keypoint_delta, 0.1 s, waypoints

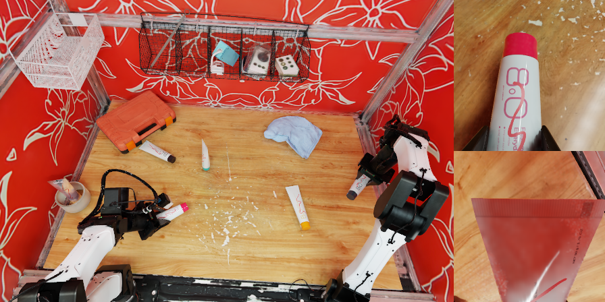R 493 801 433, -11 99 -3, 75 6 -66, 33. L -182 841 308, 59 72 37, 51 2 -86, 40. Camera 883, 2 83 56, 100 -3 0

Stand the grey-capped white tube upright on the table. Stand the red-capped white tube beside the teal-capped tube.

R463460485542492548503494589 L538454525451526517493522461
